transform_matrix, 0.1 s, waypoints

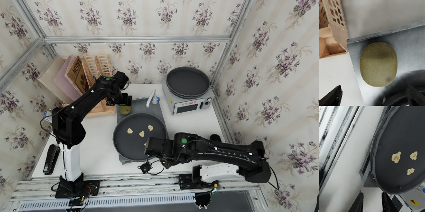R 88 -111 189, 34 19 -92, 79 48 39, 24. L 414 103 158, 28 -2 -96, -6 -100 0, 87. Camera -151 -71 844, 62 -6 -78, -7 -100 2
right matrix: -0.518 0.787 0.335 0.088 0.855 0.482 0.191 -0.111 -0.012 0.386 -0.923 0.189; gripper: 0.024
left matrix: 0.956 -0.064 0.285 0.414 -0.062 -0.998 -0.018 0.103 0.286 0.000 -0.958 0.158; gripper: 0.087

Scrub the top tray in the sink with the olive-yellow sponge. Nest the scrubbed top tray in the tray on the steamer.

right matrix: -0.520 0.781 0.346 0.081 0.854 0.478 0.204 -0.100 -0.006 0.402 -0.916 0.187; gripper: 0.025
left matrix: 0.957 -0.053 0.284 0.417 -0.051 -0.999 -0.016 0.096 0.284 0.000 -0.959 0.154; gripper: 0.088
